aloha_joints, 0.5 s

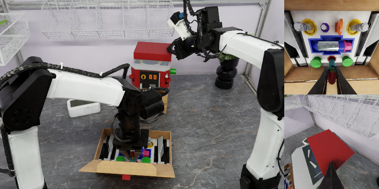R joints 15 95 87 -22 -26 -14, 459 -112 291, 65 61 -45, 69 -73 -1, 0. L joints -60 98 69 -59 -1 -53, 155 33 71, 2 -3 -100, -14 -99 3, 16. Camera -357 22 678, 81 -3 -58, -4 -100 0
[-1.054, 1.708, 1.213, -1.021, -0.014, -0.924, 0.18, 0.254, 1.661, 1.519, -0.386, -0.458, -0.252, 0.00]

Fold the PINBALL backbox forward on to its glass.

[-1.054, 1.710, 1.213, -1.021, -0.014, -0.924, 0.01, 0.262, 1.648, 1.520, -0.416, -0.450, -0.268, 0.00]
